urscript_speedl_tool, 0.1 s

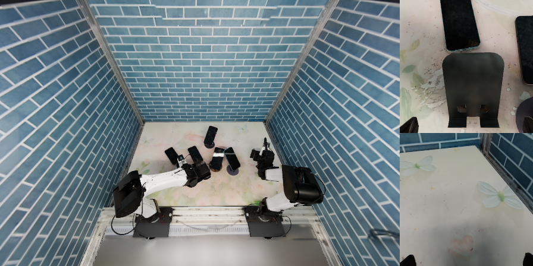R 434 789 490, 30 42 86, 95 -6 -30, 93. L -96 758 335, -31 73 61, 89 1 45, 91. Camera 871, 0 77 64, 100 0 0

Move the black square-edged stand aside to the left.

speedl(in_tool([0.000, 0.000, 0.000, 0.00, 0.00, 0.00]), a=5) # right
rq_move(0) # right
speedl(in_tool([0.002, 0.018, 0.016, -0.06, -0.04, -0.01]), a=5) # left
rq_move(6) # left
